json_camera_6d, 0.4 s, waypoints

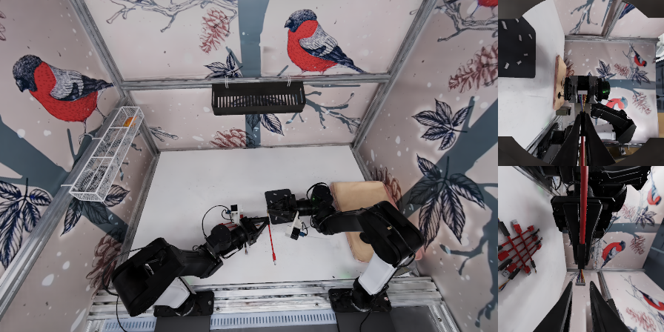R 81 161 785, -100 5 0, -3 -64 -77, 25. L 59 197 757, 85 -40 34, -1 -66 -75, 7. Camera 891, -1 -64 -77
{"right": {"position": [0.081, 0.161, 0.785], "rotation": [0.039, 0.764, -0.644, -0.032, -0.643, -0.765], "gripper": 0.025}, "left": {"position": [0.059, 0.197, 0.757], "rotation": [-0.521, -0.635, 0.571, -0.013, -0.662, -0.749], "gripper": 0.007}}

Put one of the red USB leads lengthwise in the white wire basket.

{"right": {"position": [0.124, 0.161, 0.786], "rotation": [0.030, 0.763, -0.646, -0.032, -0.645, -0.764], "gripper": 0.026}, "left": {"position": [0.048, 0.190, 0.754], "rotation": [-0.519, -0.669, 0.533, 0.081, -0.659, -0.748], "gripper": 0.000}}
